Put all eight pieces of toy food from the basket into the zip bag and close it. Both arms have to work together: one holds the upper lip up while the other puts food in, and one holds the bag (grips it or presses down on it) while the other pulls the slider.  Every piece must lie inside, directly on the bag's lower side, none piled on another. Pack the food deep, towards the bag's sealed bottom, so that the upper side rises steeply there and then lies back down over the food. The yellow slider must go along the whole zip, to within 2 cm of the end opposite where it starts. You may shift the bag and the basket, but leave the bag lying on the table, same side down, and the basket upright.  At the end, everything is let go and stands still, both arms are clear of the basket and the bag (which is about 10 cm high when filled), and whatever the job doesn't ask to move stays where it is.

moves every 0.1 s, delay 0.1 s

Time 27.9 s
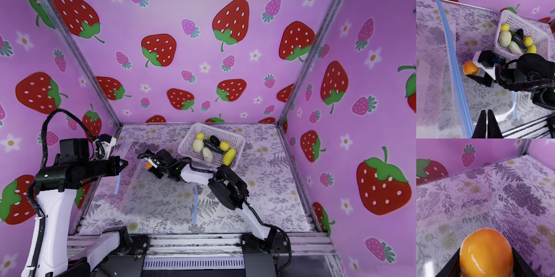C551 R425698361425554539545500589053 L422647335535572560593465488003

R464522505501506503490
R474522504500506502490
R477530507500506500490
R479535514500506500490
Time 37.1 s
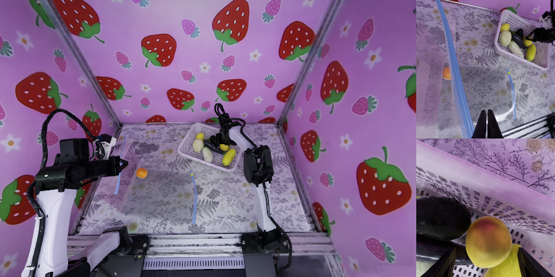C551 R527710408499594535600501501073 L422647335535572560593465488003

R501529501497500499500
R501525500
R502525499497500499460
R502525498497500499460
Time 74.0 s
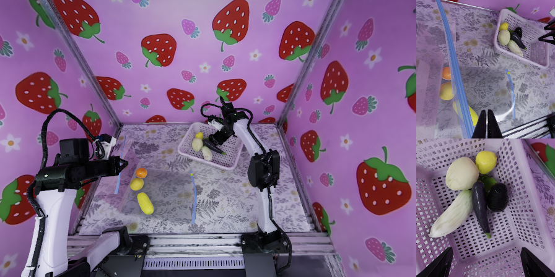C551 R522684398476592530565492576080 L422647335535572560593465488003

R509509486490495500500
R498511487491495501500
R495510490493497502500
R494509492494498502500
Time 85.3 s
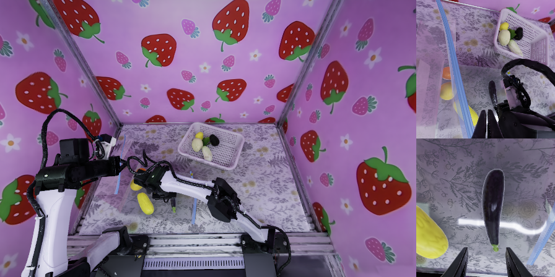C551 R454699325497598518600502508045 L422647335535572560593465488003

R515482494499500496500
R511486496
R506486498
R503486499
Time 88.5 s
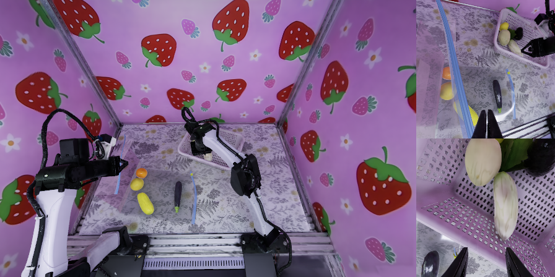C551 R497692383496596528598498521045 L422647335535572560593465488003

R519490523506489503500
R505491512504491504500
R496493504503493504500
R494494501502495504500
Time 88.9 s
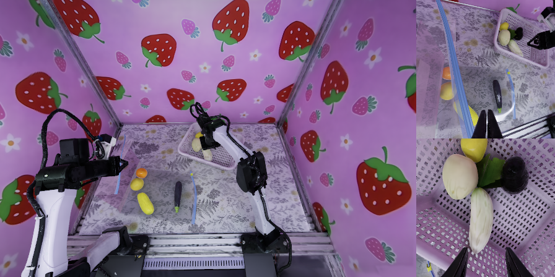C551 R503691389495595531596496527045 L422647335535572560593465488003

R495494500501496504500
R495493500501497504500
R495493500501497504500
R496494501501498504500
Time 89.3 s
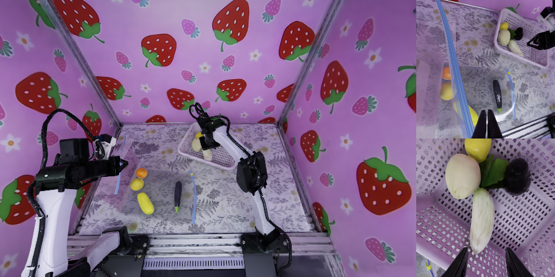C551 R503690389493595531596497529045 L422647335535572560593465488003

R498495501501499503500
R499498500
hold
R500502500
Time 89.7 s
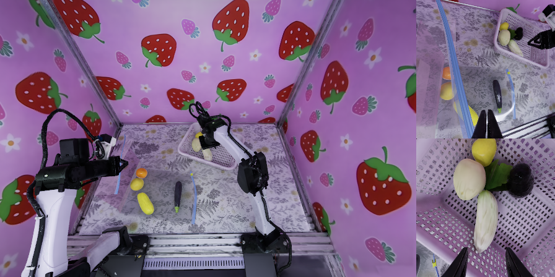C551 R502689388490594532595499531045 L422647335535572560593465488003

hold
hold
R501512502496502501508
R502522504492503503508
R502532506488505505512
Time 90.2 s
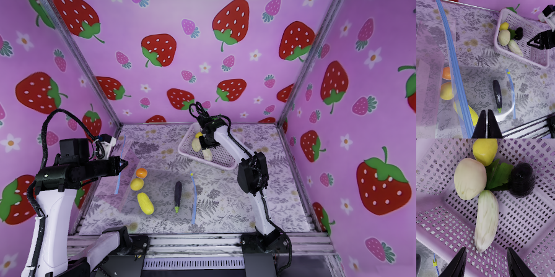C551 R501689388489594531595501531052 L422647335535572560593465488003

R503542508485506505508
R502547506484506505508
R500547503484505505500
R497543501487504504506
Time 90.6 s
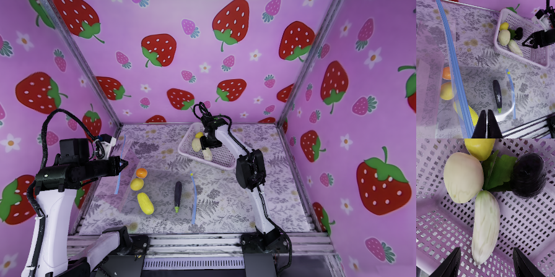C551 R503698391485596522596508527063 L422647335535572560593465488003

R495541502490504503500
R494542502493503502500
R492543505495503501500
R493547505496502500500
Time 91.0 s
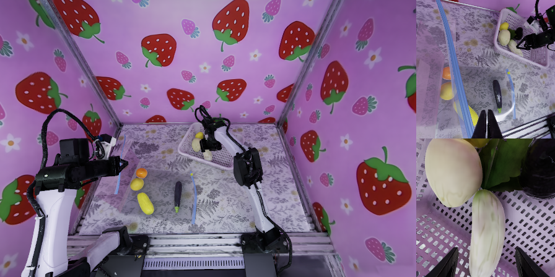C551 R501706392483597516596513524067 L422647335535572560593465488003

R493552503495502499500
R496544500495502499500
R498533499496502499500
R499523497496502500500
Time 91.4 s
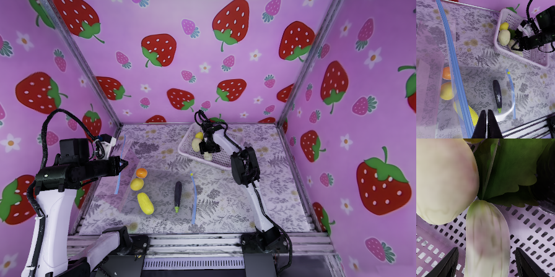C551 R500716394483597516596513524067 L422647335535572560593465488003

R499518497496502500500
R500518496496502499460
R501517495495502499460
R501517495495501499460
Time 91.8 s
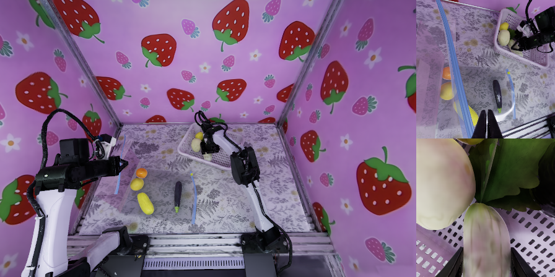C551 R500716395482597517596514523052 L422647335535572560593465488003

R501515495496501499460
R501515495496501499460
R501514495496500499460
R503496494496500499490
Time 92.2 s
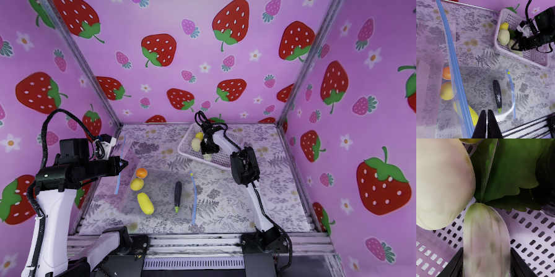C551 R500716395482597517597514522051 L422647335535572560593465488003

R504478492496500499490
R501458487497497499490
R498439482498494499490
R491423478500490500490
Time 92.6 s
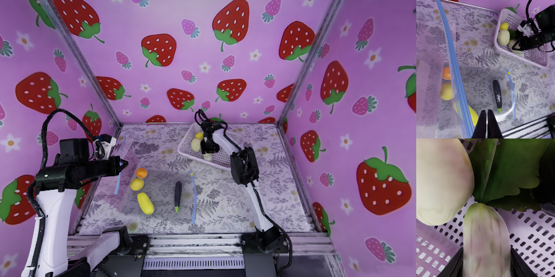C551 R500712393483598512597514522051 L422647335535572560593465488003

R486414474502487500490
R490436476501489500490
R498466478498492498490
R507493482495495496490
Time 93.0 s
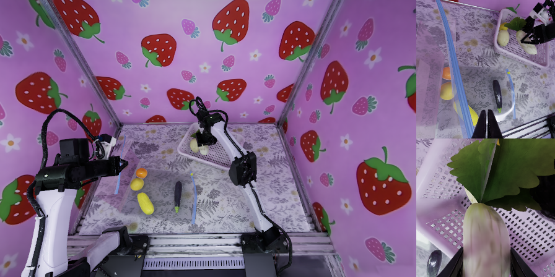C551 R494691389479597515594516531051 L422647335535572560593465488003

R508496489496496497490
R505490495500497499490
R504485498502497500490
R503485500503498500490
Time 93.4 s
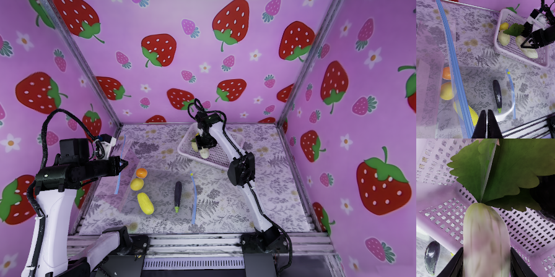C551 R495694386482598509594514532051 L422647335535572560593465488003

R502485501504499501490
R502488502503500501490
R502491501
R501491502
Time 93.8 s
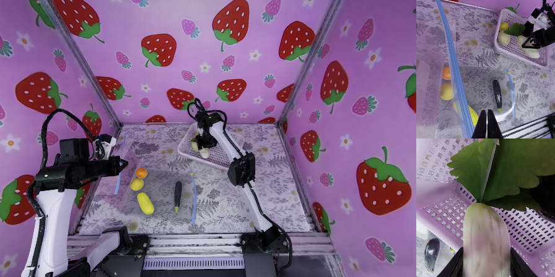C551 R496692386482598509593514533051 L422647335535572560593465488003

R501491501
R500492501
R500493501
R500498501
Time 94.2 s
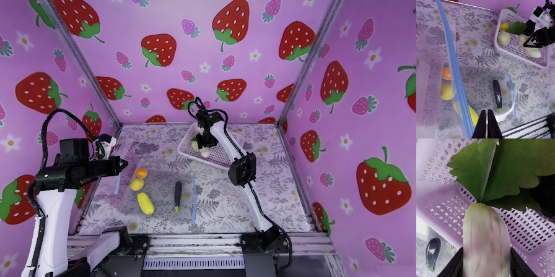C551 R496690386481598511593514533051 L422647335535572560593465488003

hold
R500503500
R500503500
R500503500
R500503500
R500503500
R500502500
R500502500
R500502500
R490499489500499500490
R480495478500498500490
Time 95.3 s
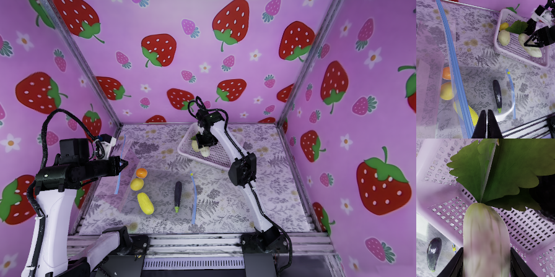C551 R496690386481598511593514533051 L422647335535572560593465488003

R473490470501497500490
R472485476503497502490
R472483477504498503490
R474485477503500503490
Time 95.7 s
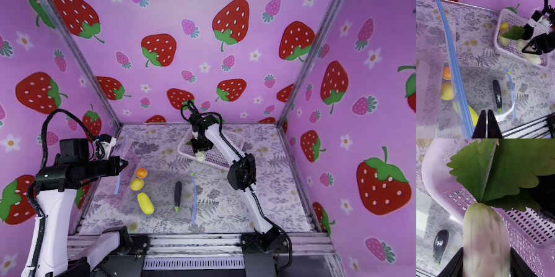C551 R487687376481598510591514538050 L422647335535572560593465488003

R473487473502500502490
R479489480
R476491476502499501490
R476493473501499501490
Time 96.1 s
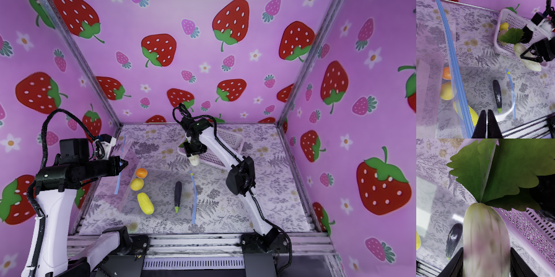C551 R481685369480597511591514539050 L422647335535572560593465488003

R473494469501499501490
R478494476
R477496474502499502490
R478499474502499502490
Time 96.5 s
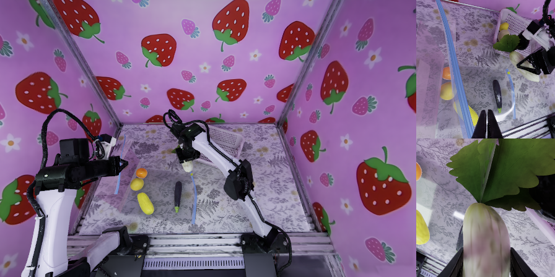C551 R472684359479597510589514543050 L422647335535572560593465488003

R475502470503499502490
R478500477503499502490
R477503476503498503490
R478507476503499503490
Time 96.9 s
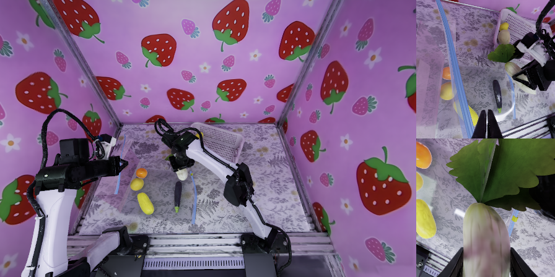C551 R465685349479597510587514547050 L422647335535572560593465488003

R477511471503498502490
R480507479504499503490
R477508478504498504490
R478511477504498504490
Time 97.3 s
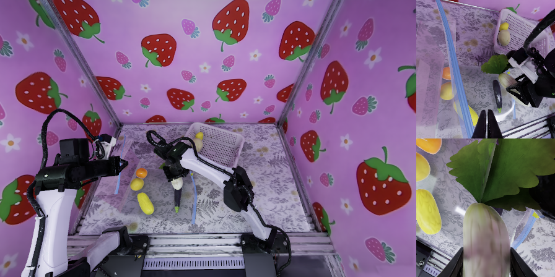C551 R461689341479597510586513549050 L422647335535572560593465488003

R477514474504498504490
R481510480503498504490
R478512480503498504490
R476515481504499504490
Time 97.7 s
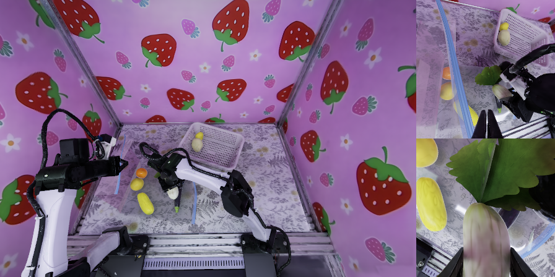C551 R456695332478597510584513553050 L422647335535572560593465488003

R475521477504498504490
R480518482503499503490
R478524491502499502490
R476530503502501502490
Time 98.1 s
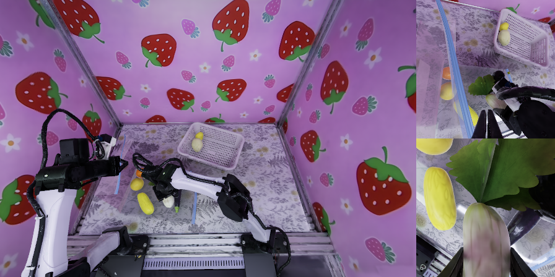C551 R449699324475596511581515557050 L422647335535572560593465488003

R474543507
R478540507
R483535506
R486527505502501502490
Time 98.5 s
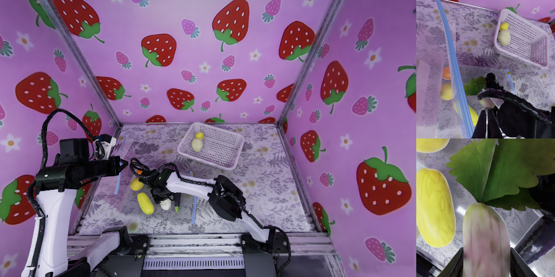C551 R446710325477597511582513556050 L422647335535572560593465488003

R487522505502501503490
R490525503
R495527501
R498526499
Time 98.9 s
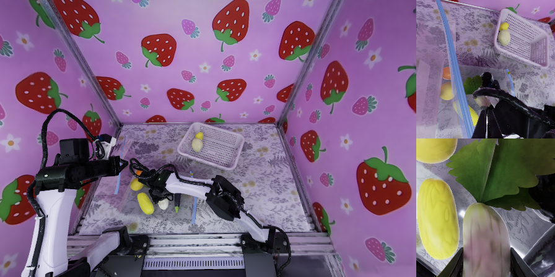C551 R442711327472595513581516556050 L422647335535572560593465488003

R500523499
R501520499
R501519499500500497517
R501519498500500497517
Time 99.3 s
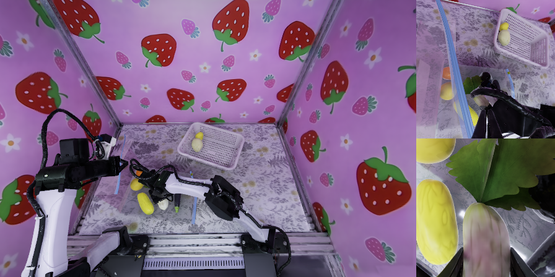C551 R442712327472595513581516556051 L422647335535572560593465488003

R501519498500500497515
R502517498
R502513498
R500505499
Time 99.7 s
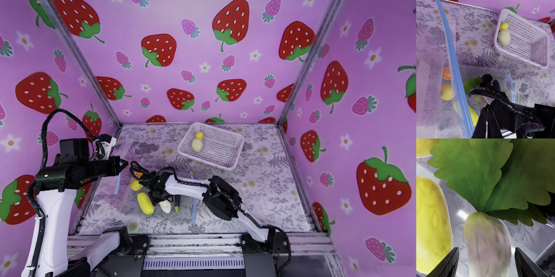C551 R442717327475596513582514556066 L422647335535572560593465488003

R501483499
R502465498
R505449497
R505435497
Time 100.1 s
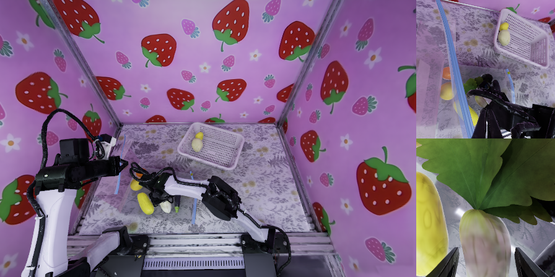C551 R443715326477596512582513556066 L422647335535572560593465488003

R509427496
R513423494
R512438495
R511456495
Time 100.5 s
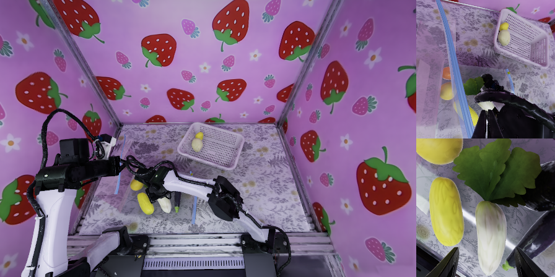C551 R443699326475596513582514556066 L422647335535572560593465488003

R510473496
R508480497
R505479498
R503479499
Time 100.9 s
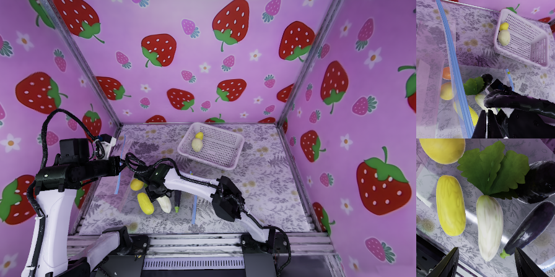C551 R445698325477597512582512556066 L422647335535572560593465488003

R502479500501501503500
R500480500501501504500
R499487501501500503500
R499496500
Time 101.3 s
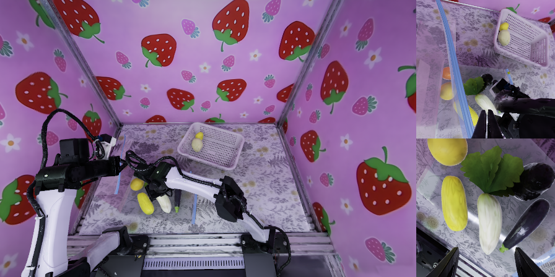C551 R446692325474596513582514556066 L422647335535572560593465488003

R499503500
R500506500
R499506500
R499506500
R499505500
R499505500
R499505500
R499505500
R499505500
R507500513505502503509
R514495525510503507509
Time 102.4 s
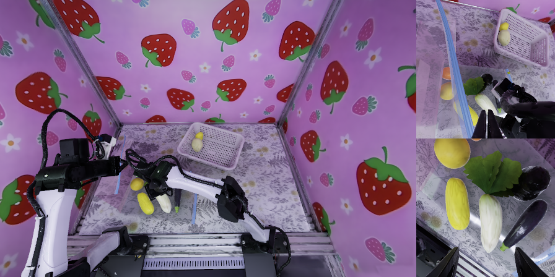C551 R446691325474596514582515556068 L422647335535572560593465488003

R516492527511503507505
R516479537513503510506
R512471544514502513506
R518477545513501511500
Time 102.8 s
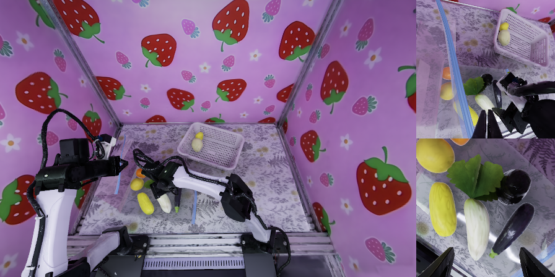C551 R452693332471593521583513554080 L422647335535572560593465488003

R521482546511501509500
R521485546510500508500
R520486543510499507500
R520486541509499507500
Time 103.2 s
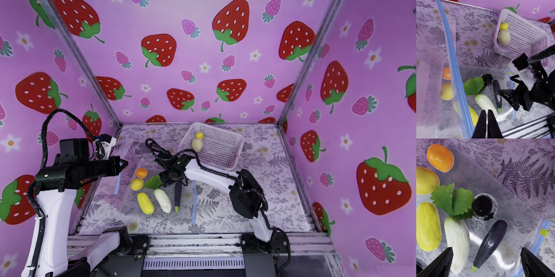C551 R460692347468590529584513552080 L422647335535572560593465488003

R520485540508498508500
R519484539508498508500
R520484539508497508506
R519484538508497508506
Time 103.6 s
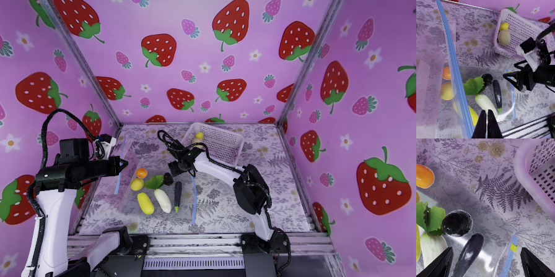C551 R468693360467588535585512551083 L422647335535572560593465488003

R519484537508497508500
R519483537508497508500
R519484537508497508500
R519485537508497507500
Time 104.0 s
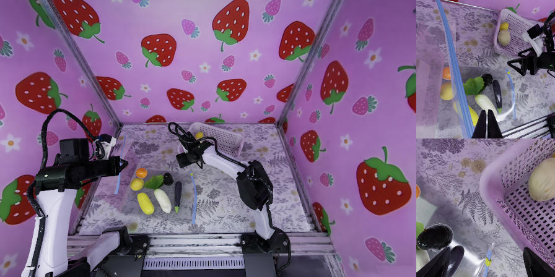C551 R476692372464585539585513551086 L422647335535572560593465488003

R518488537508497507500
R518490538508497507500
R517493539508496507500
R515503539508497506505
